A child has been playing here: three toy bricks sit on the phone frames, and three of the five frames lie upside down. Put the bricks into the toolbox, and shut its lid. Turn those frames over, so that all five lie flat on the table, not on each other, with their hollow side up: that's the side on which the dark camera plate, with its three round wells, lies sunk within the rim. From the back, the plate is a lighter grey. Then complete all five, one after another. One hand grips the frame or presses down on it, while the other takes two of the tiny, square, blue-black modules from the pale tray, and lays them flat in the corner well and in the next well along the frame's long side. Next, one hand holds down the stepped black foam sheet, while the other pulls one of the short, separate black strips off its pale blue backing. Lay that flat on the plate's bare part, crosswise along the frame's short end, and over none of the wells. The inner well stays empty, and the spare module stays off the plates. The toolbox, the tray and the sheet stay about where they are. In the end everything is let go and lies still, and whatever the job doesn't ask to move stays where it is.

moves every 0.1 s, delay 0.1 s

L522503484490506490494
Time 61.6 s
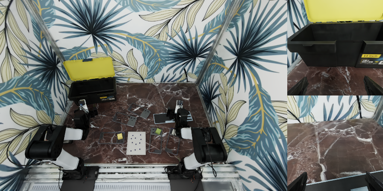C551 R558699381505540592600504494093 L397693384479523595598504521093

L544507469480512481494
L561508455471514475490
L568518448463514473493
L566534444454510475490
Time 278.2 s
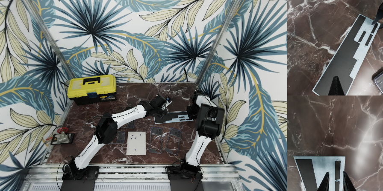C551 R588717368502600502509502400022 L536705374552577536558499419000

R498505500 L502525499498502505500
R498505500499501503500 L503515500
R498503500 L504505501
L506500502501501499500
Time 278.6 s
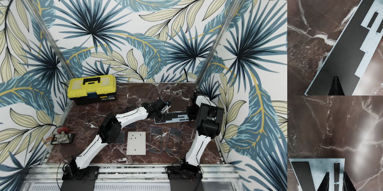C551 R587719368502600500509500400022 L535715373547582532558499418000

R498499501 L506502501
R499498501 L506503501
R498498501 L505504501500501500500
R499498501 L505505501
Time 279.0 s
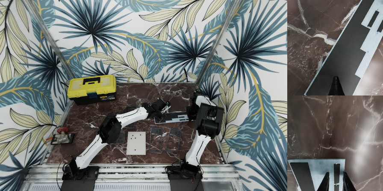C551 R587719368501600500509500400022 L535715372547582532557500418000

R500498501 L505505501
L505502501
L505499501
L505498501
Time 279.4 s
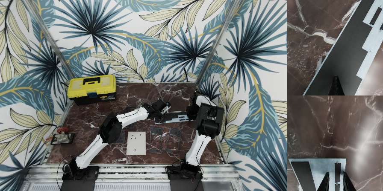C551 R587719368499600501509501400022 L535717372546583532557500418000

L505498502
L505498502
L505498501
L504499500
L502500500
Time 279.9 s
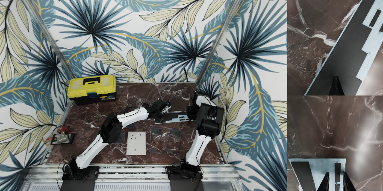C551 R587719368499600501509501400022 L535717373546583532557500418000

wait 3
R500503499499500500500 L500505498
R499507498498500500500 L499510497499500502500
R499509497497500501500 L499513497
R499512496496500501500 L498516497
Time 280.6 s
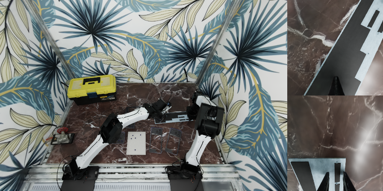C551 R587719368499600501509501400022 L536717372547583532556500417000

R499513496496500501500 L496514498
R499512496496500501500 L495512499
R499511496497500501500 L496510499
R499511496497500501500 L493510498
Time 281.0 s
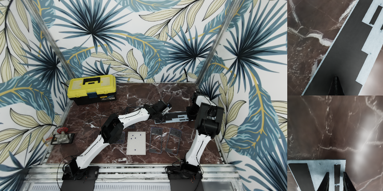C551 R587720368499600499509500400022 L537720372547582532556500417000

R499511496497500500486 L491510496498499503500
R499511496497500500486 L491510496498499503500
R499511495497500501493 L490510496498499503500
R499510495497500501500 L490510495498499503500
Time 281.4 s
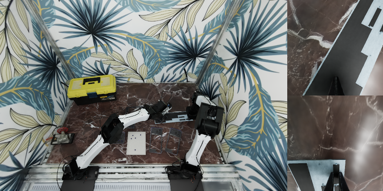C551 R587720368499600500509500400008 L537720373548581532556500417000

R499510495497500501500 L490510495498499504500
R499510495497500500500 L490510495497499504500
R499501497500500500500 L490510495497499504500
R500492500503500499500 L490510495497499504500
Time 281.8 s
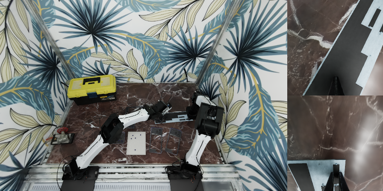C551 R587720368499600500509500400008 L537720373549581533556500417000

R501483502505500498500 L490510495497499504500
R501474504508500497500 L490510495497499504500
R502466506511500496500 L490510495497499504500
R503458508513500496500 L490510495497499504500
R503456509514500495500 L490512495497499504500
R503460509513500496500 L490511496497499504500
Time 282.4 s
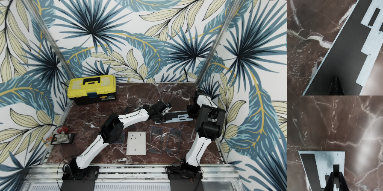C551 R587713369501600507509507401008 L537720373549581533556500417000

R502472506509500497500 L490510496497499504500
R501482504506500498500 L491510496497499504500
R501487503504499498500 L492505496497499504500
R501488503504500498500 L494500498497500504500
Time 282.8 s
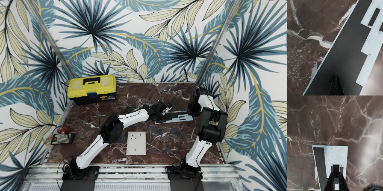C551 R588707370503599513509513401008 L537720373549581533556500417000

R501489503504500498500 L495482499499499502500
R501489503504500498500 L498464501502499498500
R501492502503500499500 L501448503504499494500
R500496501 L503431505507499491500
